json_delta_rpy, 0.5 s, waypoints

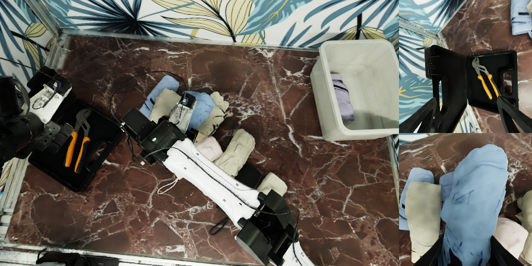R 393 68 84, 58 -20 -79, -35 -94 -2, 54. L 345 368 229, 57 21 -80, -39 -78 -49, 93. Camera 149 4 764, 32 3 -95, 9 -100 0

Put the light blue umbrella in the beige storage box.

{"right": {"position": {"x": 19.0, "y": -55.8, "z": 58.4}, "rotation": {"roll": -2.6, "pitch": 1.3, "yaw": 4.6}, "grip": 0.15}, "left": {"position": {"x": -4.4, "y": 1.1, "z": 3.6}, "rotation": {"roll": 0.4, "pitch": 0.3, "yaw": 0.4}, "grip": 1.00}}
